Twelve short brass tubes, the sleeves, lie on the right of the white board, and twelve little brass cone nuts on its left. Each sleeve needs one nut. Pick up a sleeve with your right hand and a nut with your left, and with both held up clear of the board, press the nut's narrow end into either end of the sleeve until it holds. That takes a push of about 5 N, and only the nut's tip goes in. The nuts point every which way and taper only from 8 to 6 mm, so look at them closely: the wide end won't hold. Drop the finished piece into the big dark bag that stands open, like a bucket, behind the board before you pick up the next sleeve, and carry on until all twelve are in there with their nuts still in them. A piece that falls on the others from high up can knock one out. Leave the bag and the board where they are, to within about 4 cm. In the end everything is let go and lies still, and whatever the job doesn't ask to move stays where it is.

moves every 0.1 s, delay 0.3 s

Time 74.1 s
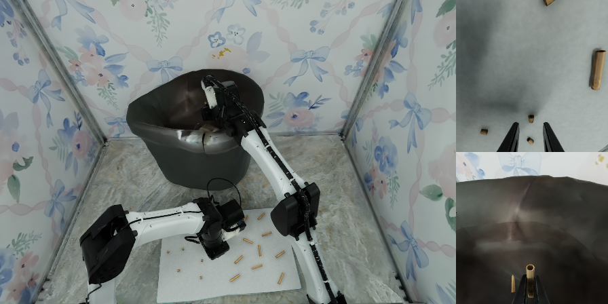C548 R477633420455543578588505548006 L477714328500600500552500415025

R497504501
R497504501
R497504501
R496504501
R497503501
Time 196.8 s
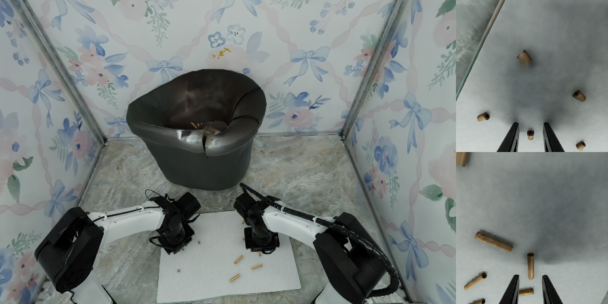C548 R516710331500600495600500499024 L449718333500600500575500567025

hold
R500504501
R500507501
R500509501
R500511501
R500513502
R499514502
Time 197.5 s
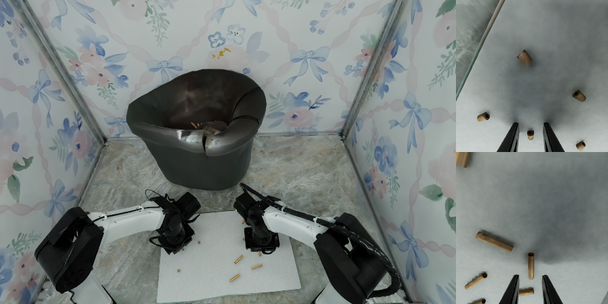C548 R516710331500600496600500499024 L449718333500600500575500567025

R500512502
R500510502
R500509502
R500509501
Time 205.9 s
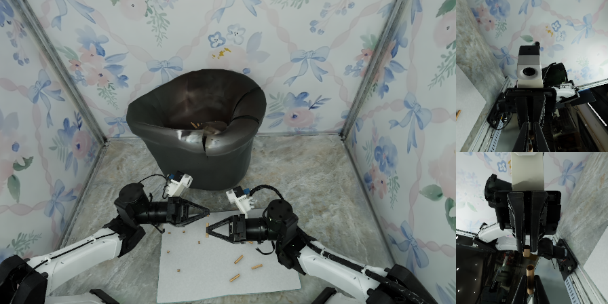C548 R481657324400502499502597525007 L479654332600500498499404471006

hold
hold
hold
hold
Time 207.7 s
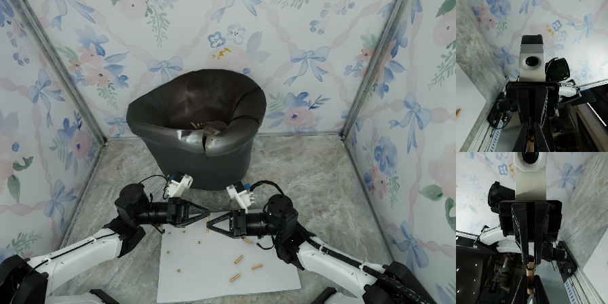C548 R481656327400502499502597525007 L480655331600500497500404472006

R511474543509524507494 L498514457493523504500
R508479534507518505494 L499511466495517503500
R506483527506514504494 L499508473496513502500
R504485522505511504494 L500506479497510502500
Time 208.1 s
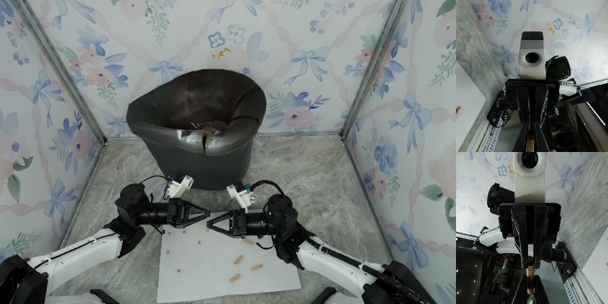C548 R481656327400503500503597525007 L480655331600501497500404473006

R503488517504508503494 L500505483498508501500
R502489513504506503494 L499503487499506501500
R502491510503505502494 L499502490499504500500
R501492508503504502494 L499501492500503500500
R501493505502502502494 L499500495500501500500
R500494502502501502494 L499499498500500500500
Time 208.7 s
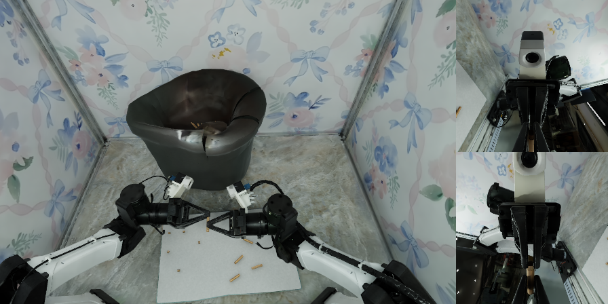C548 R481657327400503499503597525007 L480656331600501497500404473006

R500495500502500501494 L499498500501499500500
R500496498501499501494 L499497502501498500500
R500496498 L499497502
R500496499 L499497501
R500496499 L499497501
R500496499 L499497501
R500496499 L499497501
R500496499 L499497501
R500496500 L499497501
R500496499 L499498501
R500497499
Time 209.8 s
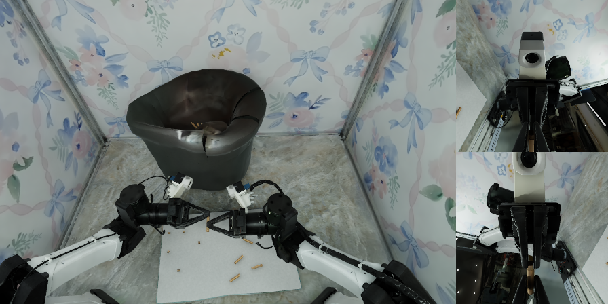C548 R481657327400503499503597525007 L480656331600501498500404473006

R500498500
R500498499
R500498499
R500498499
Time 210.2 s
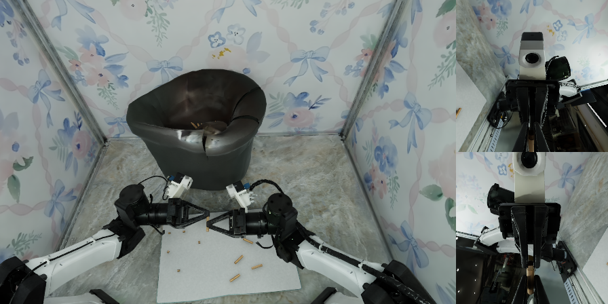C548 R481656327400503499502597525007 L479655331600501498500404472006

R500498499
R500498499
hold
R500498499
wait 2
L500500500500500500520
L500500500500500500520
L500499500500500500512
R500506501
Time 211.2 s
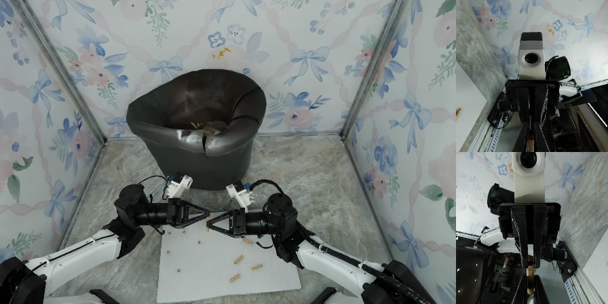C548 R481656327400502499502597525007 L479655331600501498500404472009

R500505501
R499505501
R511497504503502493494 L490502501499498505500
R523489508508504488494 L479507501497496511500
R524486508509504488494 L478507501497496512500
R522484509511504484494 L481516500495497516500
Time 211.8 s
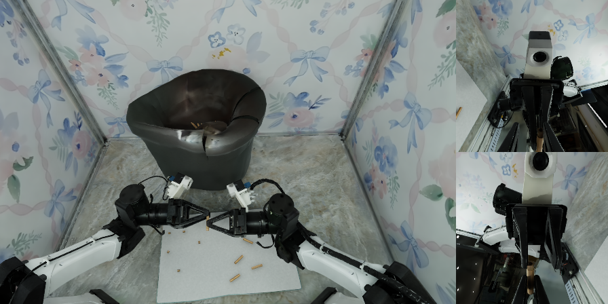C548 R481654327400501499501596527007 L479656331600502499501404473025

R517494513507504479494 L486528498492497520500
R512506511502504481494 L489528498492498517500
R512504514504505480494 L491530498492496518500
R510506517504506478494 L492531499492494520500
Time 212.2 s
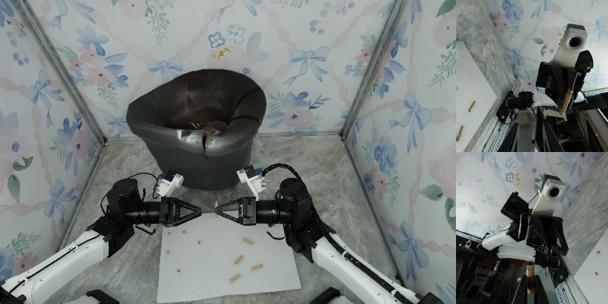C548 R488642331401508506510590542007 L474656332599513504513405473025

R509504516503505481494 L495524500494495517500
R509497519506506481494 L497526501494495518500
R509499520506507479494 L499531500494495520500
R507502518504506481494 L500527501494495517500
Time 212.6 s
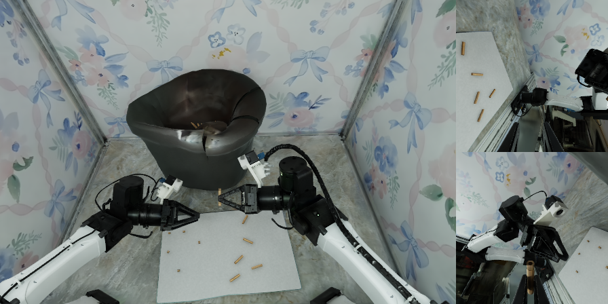C548 R490634336403521513525583550007 L471663332595530507531407481025

R508498520506507481494 L499529502494494518500
R508497521506507479494 L499531503493493520500
R506499520504506482494 L500526503494494517500
R506497523506507481494 L499528503494494518500
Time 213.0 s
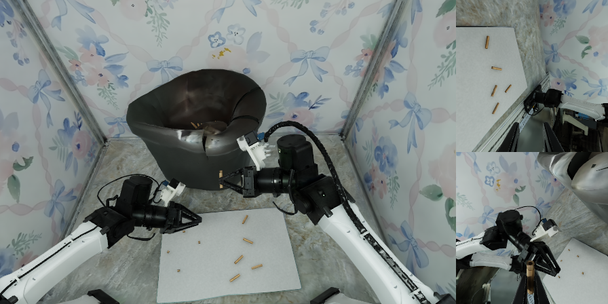C548 R492625342408532522539572557007 L471669332588546509547413487025

R505500523506508479494 L496529503494493520500
R503501520505506482494 L497524503494494517500
R503500524506507482494 L496526503494493518500
R504501528507508481494 L494528503493491519500
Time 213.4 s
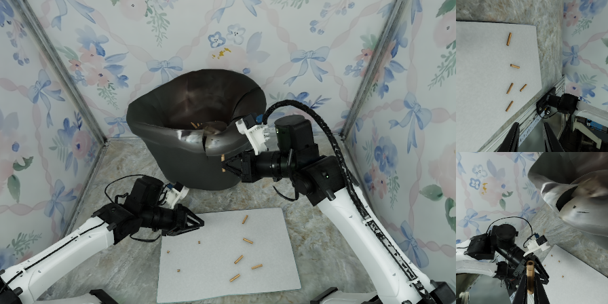C548 R493617349415541533553559561007 L471676333579561510562421493025

R502501526506507483494 L495526502493492517500
R501503531507508483494 L494526502493492518500
R501506534507509483494 L492526502493491519500
R499505535507508484494 L493524502493492518500
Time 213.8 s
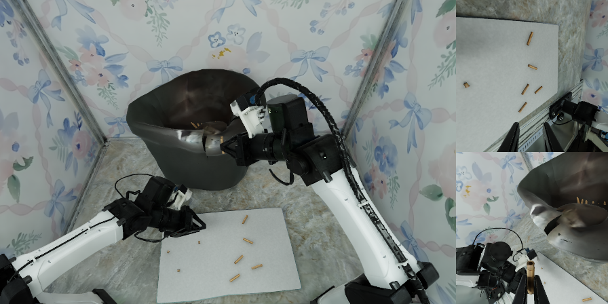C548 R492609356424547545564544563007 L471683333567574511574433498025

R498510539507509485494 L491525501493492518500
R497515541507509487494 L489526501493491518500
R495515545508510488494 L489526500493491518500
R491518547507509490494 L488526500493491519500
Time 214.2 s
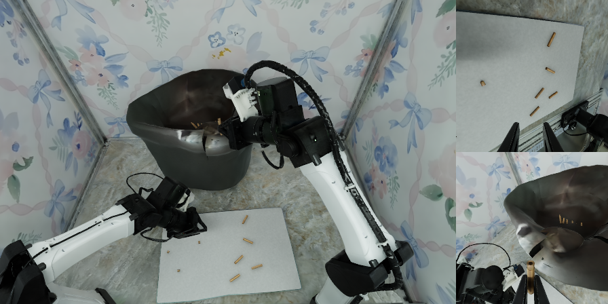C548 R491604366432548556572529563007 L470689334553584511584446505025

R488518549508508492494 L488526500493491519500
R487521548508508493494 L487526499493491519500
R486524546506507493494 L487528498493491520500
R484527544505506494494 L486529498493491520500
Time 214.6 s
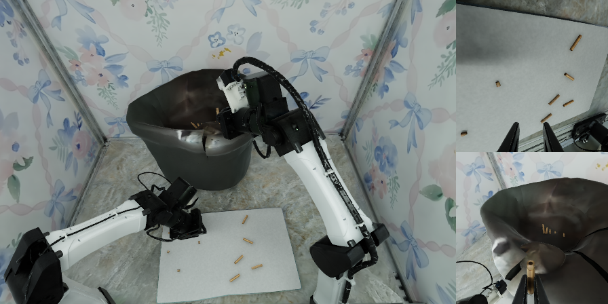C548 R489606378442549565580517558007 L469695335539592509591460512025

R483530543503505494494 L486529498493492520500
R483535539501504494494 L486531497493491520500
R483536536500503494494 L487532496493491521500
R484536532499502494494 L487531495494492520500
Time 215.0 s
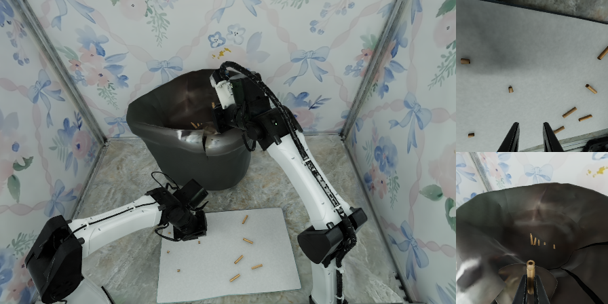C548 R486613391449548571584510553007 L468702336524597507595475518025

R488528523499501496494 L488524495495493516500
R489526519498501496494 L488515495497494511500
R491525515498501496494 L489508495497495508500
R491525515498501496494 L491505495498496506500
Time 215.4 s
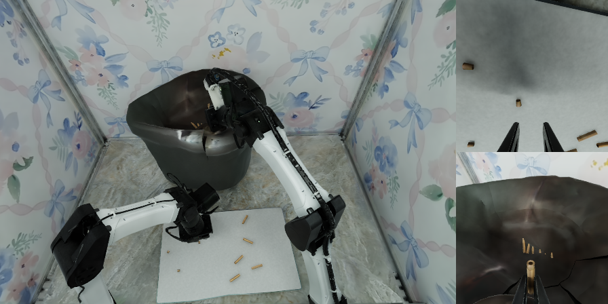C548 R481622401453550573586506551007 L467710336508600503597491523025

R491530513496501496494 L491505495497497506500
R491528511496500496494 L491506494497497506500
R492525510496500496494 L491506494497497506500
R493523508496500496494 L492506494497498505500
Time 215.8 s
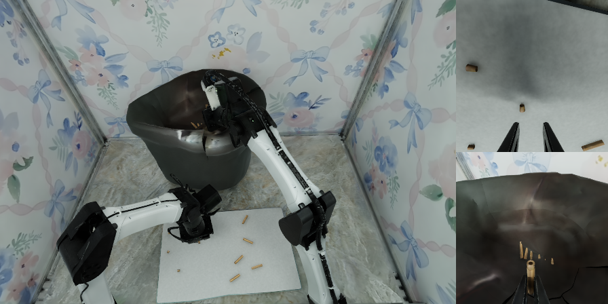C548 R479625405454551573586505550007 L466711336505600503597495525025

R494524506496500496494 L495504496498499504500
R495528505495501495494 L497502498
R495529505494501495494
R495529505494500495494
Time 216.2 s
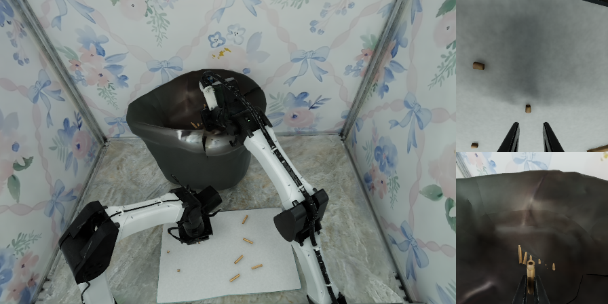C548 R477627408454551573586505550007 L464712335501600501596499527025

R495527504495500496494
R496525501495500496494
R497522501495500496494
R497515500497500497494
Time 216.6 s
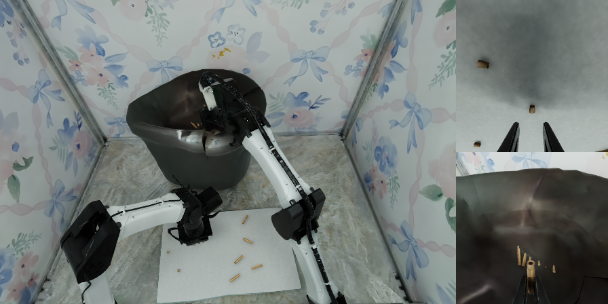C548 R477629409455551573586504550007 L464713335499600500596501528025

R497513500497500497494
R497516500497500497494
R498516500497500497494
R499513501497500498494
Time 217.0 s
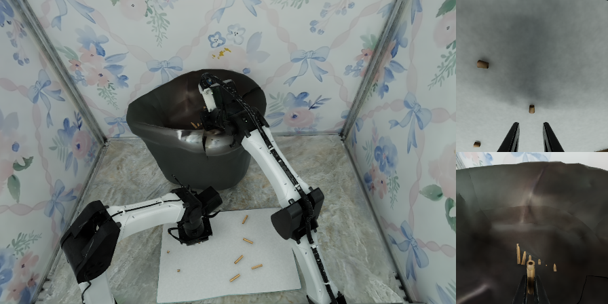C548 R477631410456553572587504550007 L464713335499600500596501528025

R500505501
hold
R501498500
R501496500
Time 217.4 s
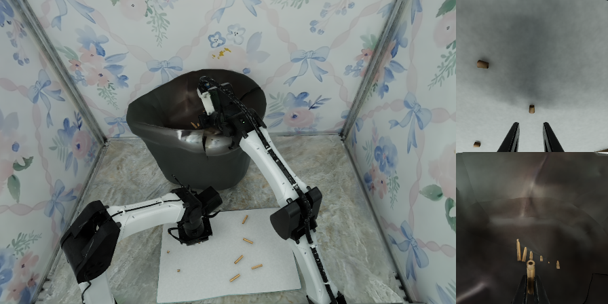C548 R476635410457556571586503550007 L464713335499600500596501528025

R501496500
R501497500
hold
hold
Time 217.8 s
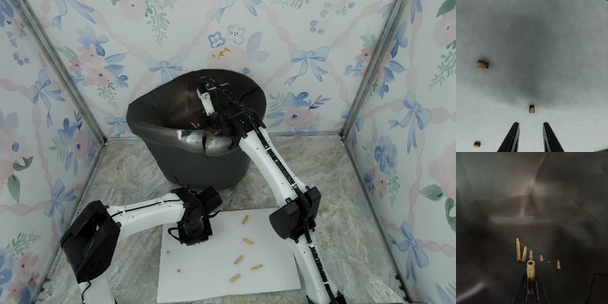C548 R476635410457557570587503550007 L464713335499600500596501528025

hold
R500500500500500500519
R500500500500500500519
R500500500500500500515
hold
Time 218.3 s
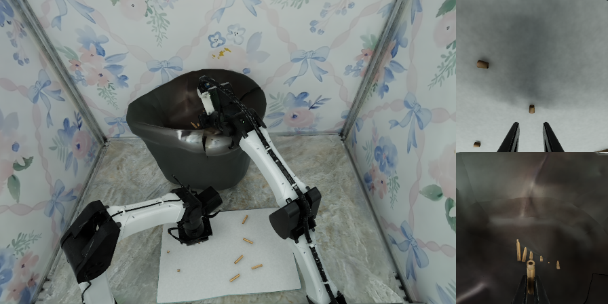C548 R476635410457556571587503550008 L464713335499600500596501528025

hold
hold
R503486495503500502500
R506472490506500503500
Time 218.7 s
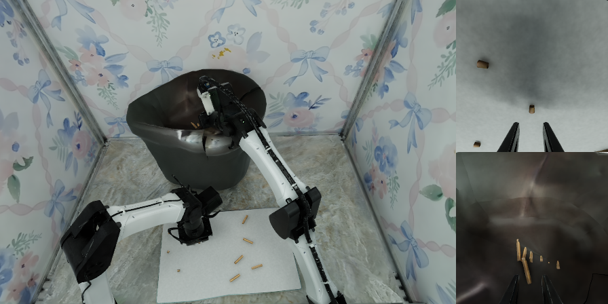C548 R476635410457556571587503550024 L464713335499600500596501528025

R509456485509500505500
R509444485511500507500
R513435480512500507500
R515439475511500506500
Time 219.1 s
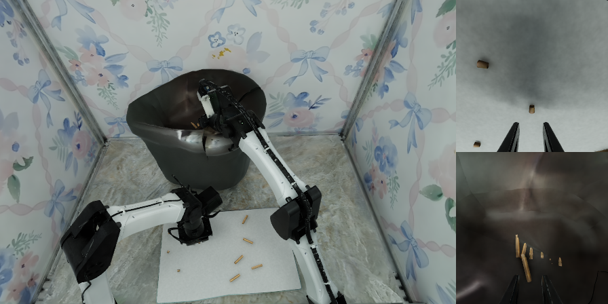C548 R476638409458558569587503550024 L464713335499600500596501528025

R517446471509500505500
R514457477507500504500
R514460473506500503500
R515466468504499502500
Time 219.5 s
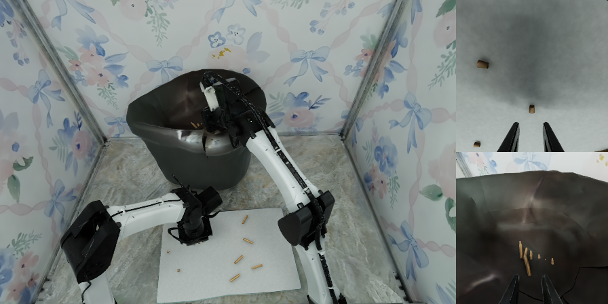C548 R480624404455551574586504550024 L464713335499600500596501528025

R517469461
R518469454500498500500
R518471450499497499500
R518479450497497498500
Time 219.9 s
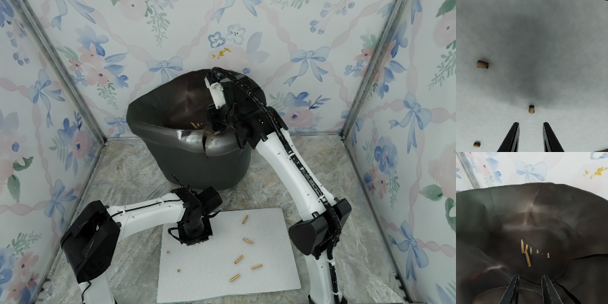C548 R484616397454548575586504550024 L464713335499600500596501528025

R518493449493499497500
R518503449491501497500
R518509450489502498500
R519514453488506500500
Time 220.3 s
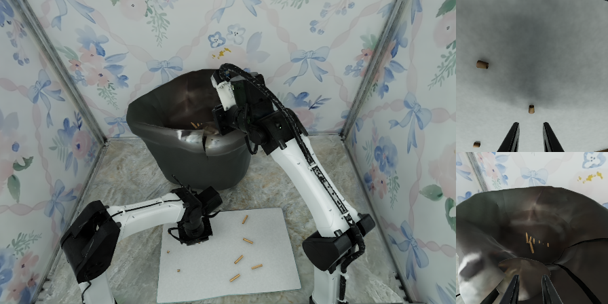C548 R489608384453547574585504552024 L464713335499600500596501528025

R520516455487509502500
R520519457487511503500
R520521460486514504500
R521523462486516505500
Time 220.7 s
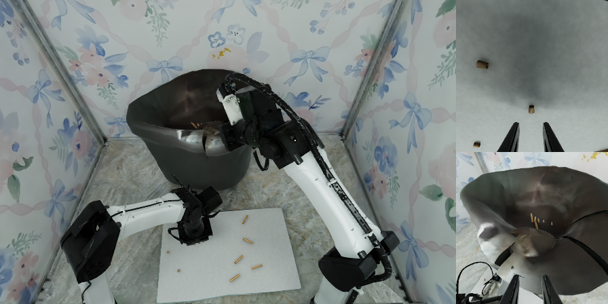C548 R493611371455556570586506550024 L464713335499600500596501528025

R519520468488515505500
R520523469487517505500
R520524469486518506500
R517521473488516505500
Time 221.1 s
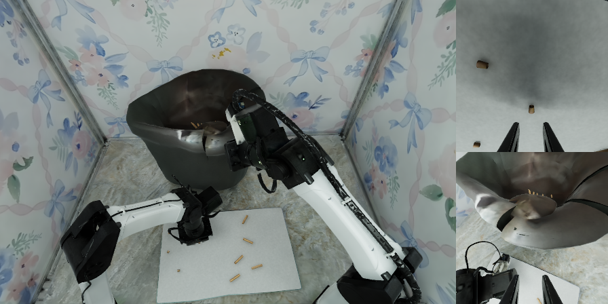C548 R497619359461565565591514540024 L464713335499600500596501528025

R518523473488517505500
R519524472487519506500
R517521476489516505500
R518522475488518505500
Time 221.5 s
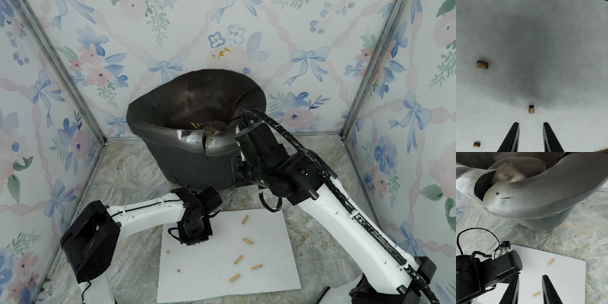C548 R501628351467572561594522524024 L464713335499600500596501528025

R518525474487519505500
R516521477489516504500
R517523476488517504500
R518525474488519505500
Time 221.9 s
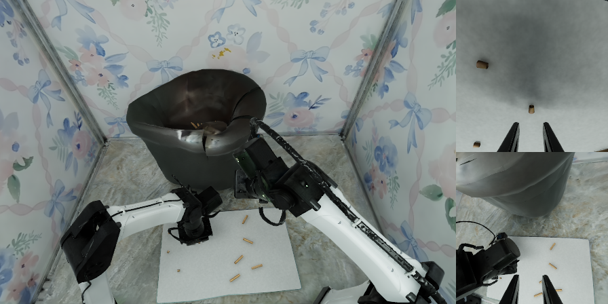C548 R505636345473578556596528507024 L464713335499600500596501528025

R516521477490516504500
R517524476488517504500
R516525476487519505500
R514522479489515503500
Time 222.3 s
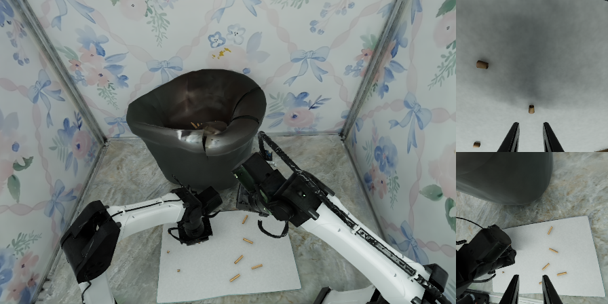C548 R508645338477584550594532489024 L464713335499600500596501528025

R513525476487516504500
R512528474486518506500
R511523477488514504500
R510525477487515505500
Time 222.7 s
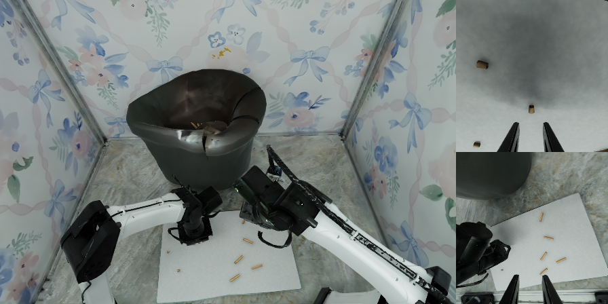C548 R511653333482588543590533471024 L464713335499600500596501528025

R509527477486517506500
R510536474483520506500
R508537475482522507500
R505536479483523508500 L500505499
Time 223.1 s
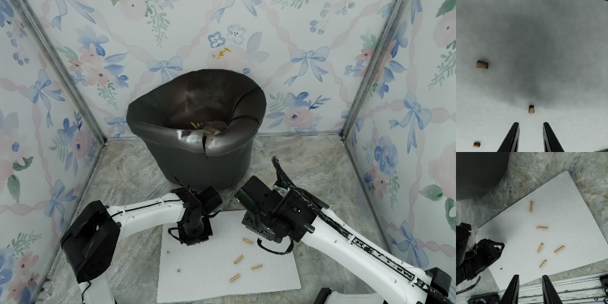C548 R514662328484592535583532455024 L464713335499600500596501528025

R503536482483523509500 L500510499
R501535486482524509500 L500515499
R499535489482523509500 L498519497
R496535490482523508500 L497516496
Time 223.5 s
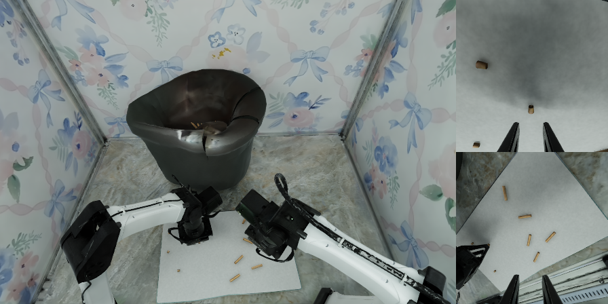C548 R516675321485596522571526435024 L464713335500600500596500528025

R495539490481522507500 L497511496
R495540490481522507500 L498505497
R495537491482521507500 L497504496
R496526493486517506500 L496504495
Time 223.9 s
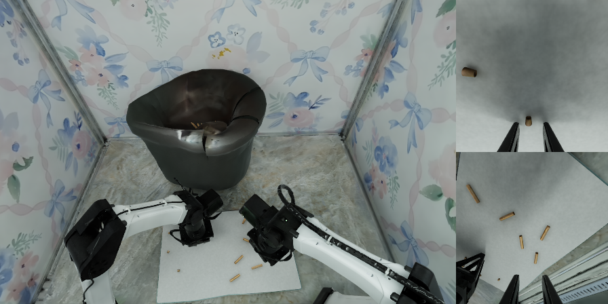C548 R516688319481598509553519417024 L464717336500600500596500528025

R496521495490512505500 L496504495
R497518496492509504500 L496503496
R500519495493507502500 L498502498
R502517495493506501500
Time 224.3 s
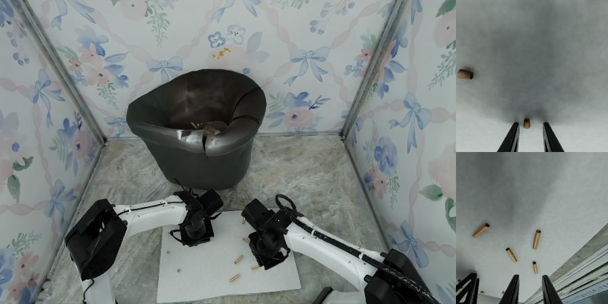C548 R515700317476597498536508407024 L465717336500600501596500528025

R502513495494505500500
R503511495494505500500
R504510494494504499500
R505511493494504499500
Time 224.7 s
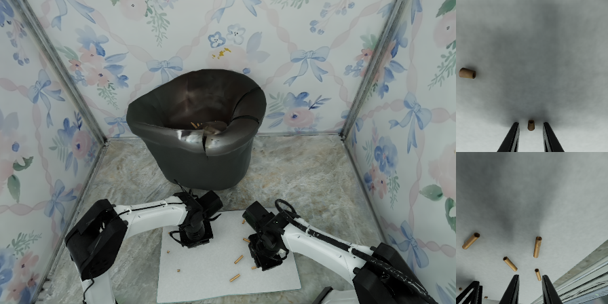C548 R514705317472596496530505405024 L464718335499600500596501528025

R505511493494504499500
R505509493494504499500
R505506493495503498500
R505504493496502498500
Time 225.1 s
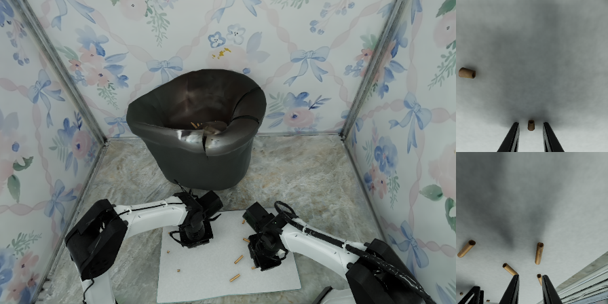C548 R514708317471595495528504404024 L464718335499600500596501528025

R506503492496502498500
R507503492495502498500
R507502492495502497500
R507501492495501497500
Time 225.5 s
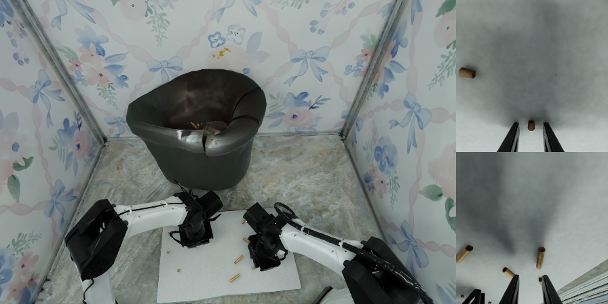C548 R513710318470595495526503404024 L464718335499600500596501528025

R506502492496501497500
R505501493496501498500
R504501496
R502500497
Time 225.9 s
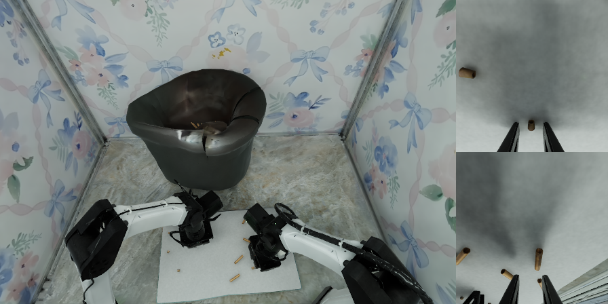C548 R514710317470595494526502403024 L464718335499600500596501528025

hold
hold
hold
hold
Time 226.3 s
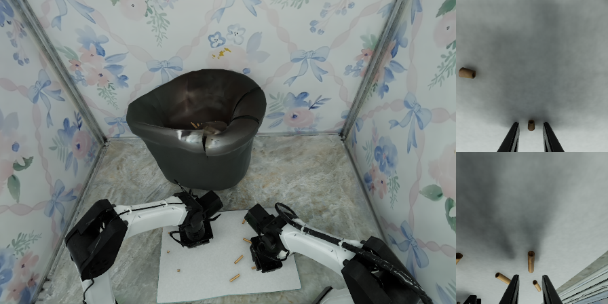C548 R515710316472596491525499403024 L464718335499600500596501528025

hold
R499503501
R499506502
R499509501
R499510501
R499510502
R498510503
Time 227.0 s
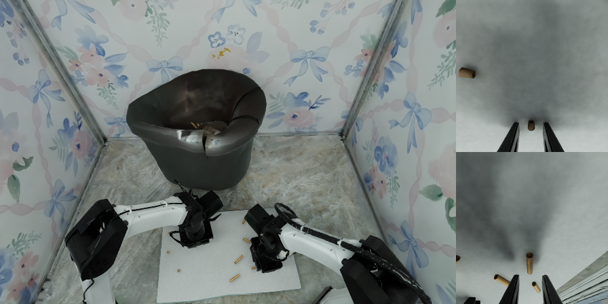C548 R515711316472596491525498403024 L464718335499600500596501528025

R498507503
R498504502
R498502502
R498501502
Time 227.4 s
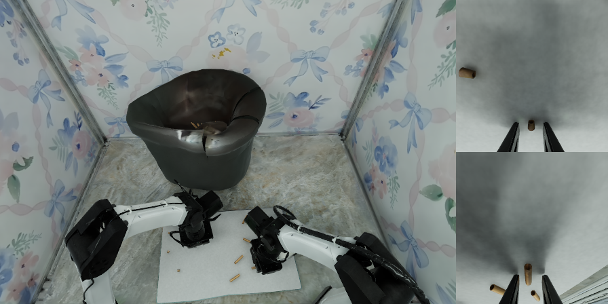C548 R515714315473596490525497403024 L464718335499600500596501528025

R499501501
R499501501
hold
hold
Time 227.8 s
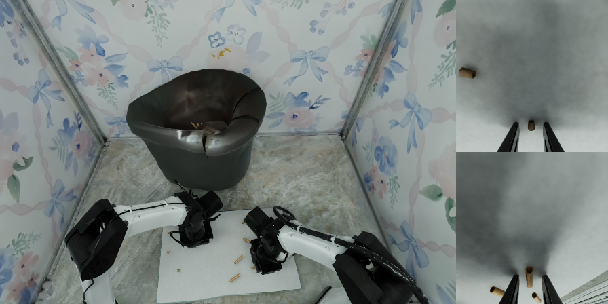C548 R515714316472596491525498403024 L464718335499600500596501528025

hold
hold
hold
hold
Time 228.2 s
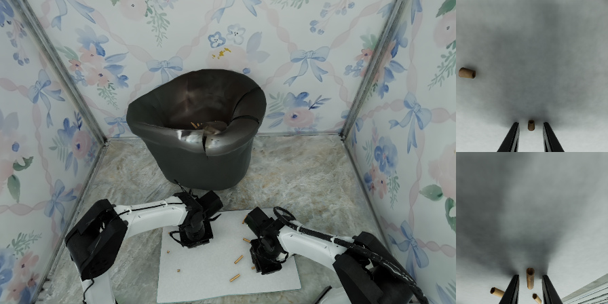C548 R515715316472596491525498403024 L464718335499600500596501528025

R500500500500500500475 L500500500500500500481
R500500500500500500475 L500500500500500500481
R500500500500500500492 L500499500500500500492
R500500500500500500494
